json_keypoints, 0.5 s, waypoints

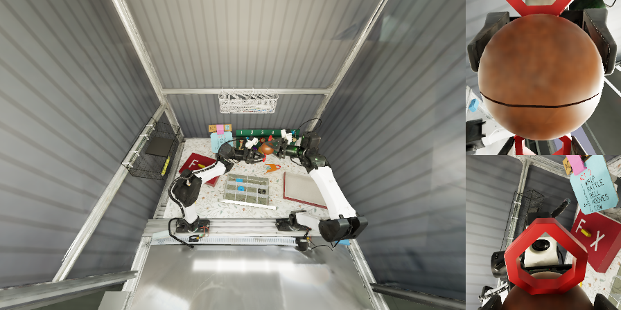R 302 -135 384, 45 87 -19, 23 -32 -92, 66. L 249 -99 359, -30 -94 18, -28 26 92, 40. Camera -147 49 897, 61 1 -79, -1 -100 -2
{"right": {"points": [248.2, -240.1, 406.7, 291.7, -121.4, 423.6, 311.8, -149.0, 344.1]}, "left": {"points": [284.6, 13.4, 337.5, 240.3, -91.2, 386.3, 256.8, -107.0, 331.1]}}

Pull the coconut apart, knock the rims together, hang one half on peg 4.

{"right": {"points": [254.7, -243.3, 408.6, 310.6, -134.8, 408.4, 317.8, -148.0, 365.6]}, "left": {"points": [282.4, 9.7, 327.5, 234.2, -96.9, 356.2, 241.6, -103.1, 338.7]}}
